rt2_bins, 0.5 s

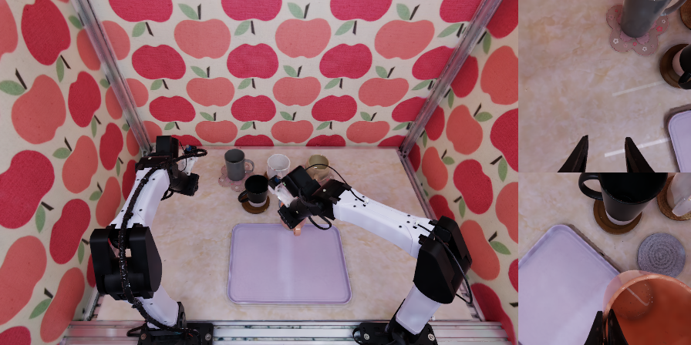R 311 -5 153, 34 31 -89, 67 -74 -1, 6. L 403 300 178, 45 -13 -88, -27 -96 1, 35. Camera -128 77 882, 64 0 -77, 0 -100 0

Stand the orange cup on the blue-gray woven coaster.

0 173 122 129 128 128 124 255 128 128 128 128 128 128 161
